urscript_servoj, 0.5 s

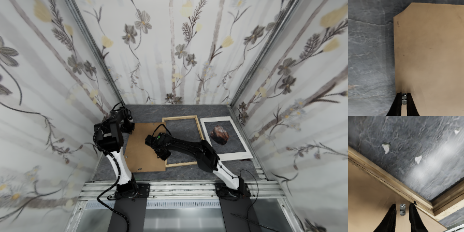R joints 65 140 123 -73 0 109, 198 127 37, -1 -1 -100, -69 -72 2, 19. L joints 15 123 94 -62 1 9, 395 411 36, -1 1 -100, 8 -100 -1, 8. Camera -55 61 802, 63 -1 -77, -1 -100 1
servoj([1.1357, 2.4437, 2.1533, -1.2771, 0.0005, 1.8955]) # right
rq_move(205) # right
servoj([0.2588, 2.1526, 1.6444, -1.0751, 0.0167, 0.1627]) # left
rq_move(233) # left

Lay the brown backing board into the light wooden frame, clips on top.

servoj([1.1345, 2.4349, 2.1473, -1.2733, -0.0026, 1.8944]) # right
servoj([0.2588, 2.1526, 1.6444, -1.0735, 0.0146, 0.1627]) # left
rq_move(255) # left
